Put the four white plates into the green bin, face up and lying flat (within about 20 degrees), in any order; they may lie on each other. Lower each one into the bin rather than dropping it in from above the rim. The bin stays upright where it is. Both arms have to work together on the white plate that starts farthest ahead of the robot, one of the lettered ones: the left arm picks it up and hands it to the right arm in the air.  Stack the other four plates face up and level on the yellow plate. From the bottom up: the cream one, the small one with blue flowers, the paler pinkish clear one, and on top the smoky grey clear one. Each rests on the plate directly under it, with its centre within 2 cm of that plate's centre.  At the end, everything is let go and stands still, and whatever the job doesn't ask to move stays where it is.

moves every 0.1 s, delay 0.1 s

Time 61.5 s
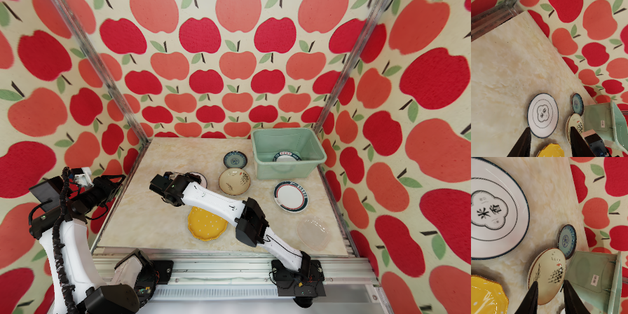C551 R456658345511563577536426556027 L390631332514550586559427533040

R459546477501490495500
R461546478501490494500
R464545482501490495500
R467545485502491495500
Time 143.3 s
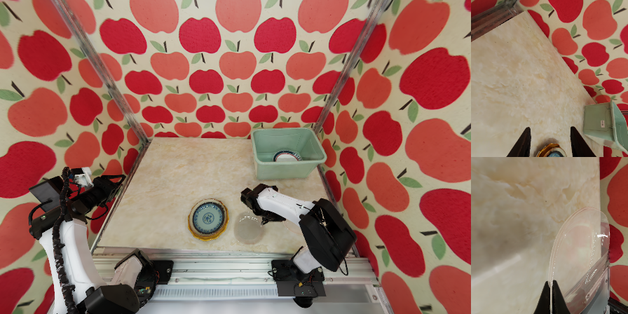C551 R551680312563576516577438487004 L390631332514550586559427533040

R460494502499476498498
R460494502499476497498
R459494503499476497498
R459494502500476497498
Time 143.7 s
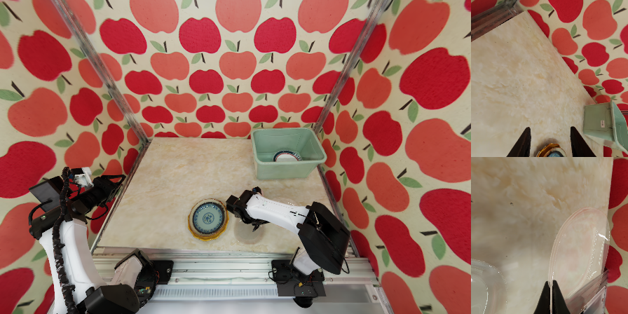C551 R536677313555576534578439510004 L390631332514550586559427533040

R458494501500476497498
R457495500501476497498
R457495500501477497498
R456495500501477497498
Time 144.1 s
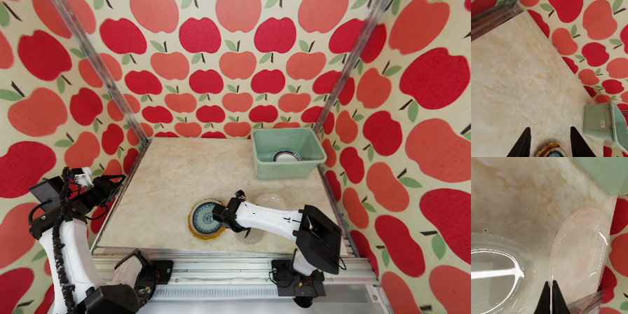C551 R524674312547576546574438527004 L390631332514550586559427533040

R455495500502477498498
R453496499502477498498
R452497498503477499498
R450497498503477499498
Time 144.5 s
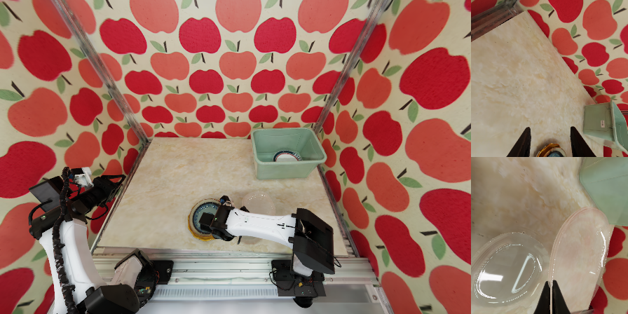C551 R511671310536575555564437544004 L390631332514550586559427533040

R449498497503477500498
R447498496503477500498
R447499495503477500498
R446502494503477501498
